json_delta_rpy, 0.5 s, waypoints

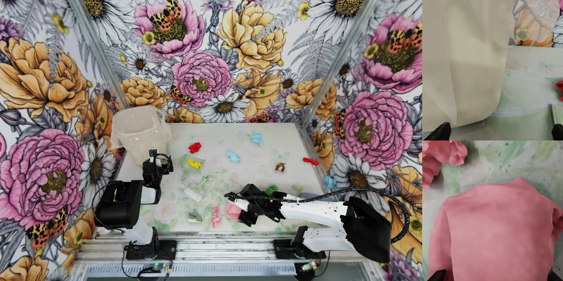R 145 -86 36, 17 35 -92, 89 -46 -2, 75. L 395 319 113, 96 6 -27, 6 -100 2, 94. Camera -128 56 880, 64 0 -77, 0 -100 -1

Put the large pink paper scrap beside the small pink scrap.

{"right": {"position": {"x": 1.9, "y": 5.3, "z": -18.2}, "rotation": {"roll": 1.3, "pitch": -1.3, "yaw": -0.1}, "grip": 0.44}, "left": {"position": {"x": 0.2, "y": 0.0, "z": 0.3}, "rotation": {"roll": 0.0, "pitch": -0.1, "yaw": 0.0}}}
